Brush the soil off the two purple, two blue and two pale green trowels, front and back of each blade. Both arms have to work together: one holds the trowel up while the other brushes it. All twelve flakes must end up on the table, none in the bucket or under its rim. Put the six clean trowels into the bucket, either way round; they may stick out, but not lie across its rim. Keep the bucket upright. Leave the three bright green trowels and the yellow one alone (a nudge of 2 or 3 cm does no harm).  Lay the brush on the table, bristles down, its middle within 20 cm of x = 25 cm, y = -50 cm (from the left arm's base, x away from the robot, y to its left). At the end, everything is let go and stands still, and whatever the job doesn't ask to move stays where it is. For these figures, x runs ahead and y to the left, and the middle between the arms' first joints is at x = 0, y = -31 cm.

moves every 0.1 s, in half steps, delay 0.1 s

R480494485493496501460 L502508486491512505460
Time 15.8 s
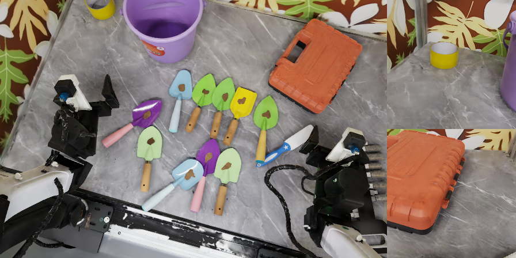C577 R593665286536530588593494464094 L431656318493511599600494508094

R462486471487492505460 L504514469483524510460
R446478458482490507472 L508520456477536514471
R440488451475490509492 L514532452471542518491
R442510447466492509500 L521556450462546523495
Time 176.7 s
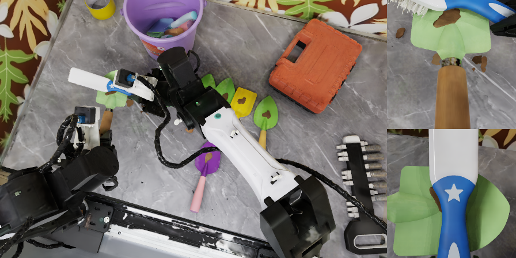C577 R458652308416550522521491597022 L446649281504569573599505491022

R526516496 L504476502
R540520493 L506478502
R552522490 L509478504502502494490
R563518490 L510478507505502493490
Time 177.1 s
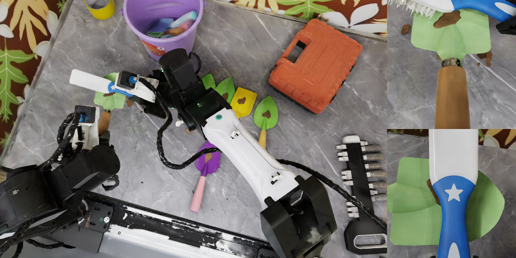C577 R460653307416550522520492598022 L445648280501571570599508491022

R565514491 L512478507506500492490
R569512490 L504480510509498495490
R571510491 L501480513510496498490
R568478494494500504490 L501474518504490484490
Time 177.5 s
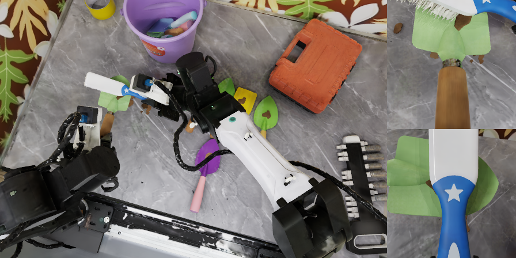C577 R468655306416550522521493597022 L447648280504572569599506487022

R560444491488498512490 L504466521498484473490
R548436490487498516490 L505468519497484471490
R535434489480498522490 L513470514490486461490
R515432489477498529490 L518478508484488456490
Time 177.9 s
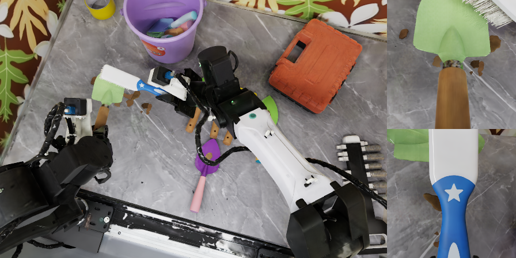C577 R477652308415548522524498597022 L446643283505570571600497496022

R501434492474500537490 L521480507478488449490
R488430497476500542490 L526478505477490447490
R481432503477500544490 L529478504476492444490
R480442507477500544490 L532476502476494444490
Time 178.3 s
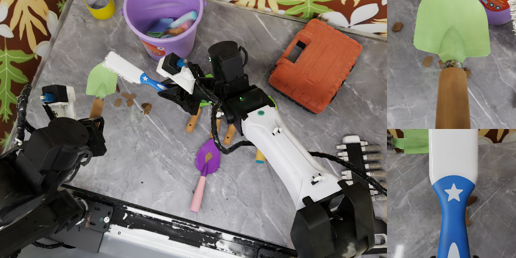C577 R477646308409538518526516595022 L445638286511573568597476510022

R477452508475500544490 L531474504477494442490
R476466510474502541490 L533472505477494442490
R476476511472502540490 L532472507477494440490
R475476513474502541490 L534470508476496440490
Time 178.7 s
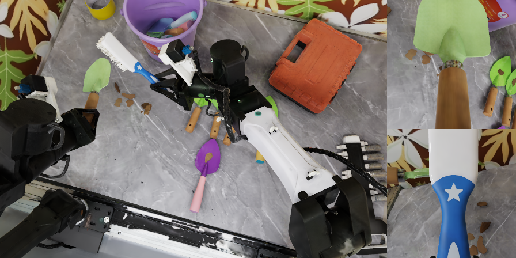C577 R474640310404522517524533591022 L445632288522574564586454523022

R475472513476502542490 L533470510477496440490
R470468509478502543490 L533466510478498439490
R467464506478502543490 L531464509480498439490
R467462506478502541490 L528462510481496438490
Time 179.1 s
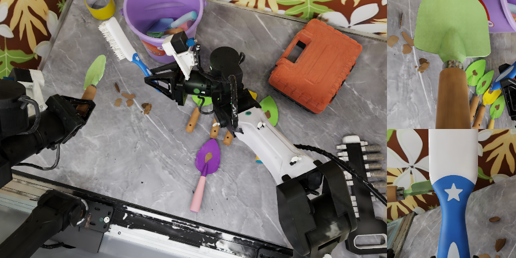C577 R470639314402507518519551584022 L444628291534572560569438537022

R471462507478506541490 L528460510481496438490
R473458512478508541490 L526460511481498438490
R472452514479510543490 L523456512483498438490
R470448515481510544490 L523456512483496437490
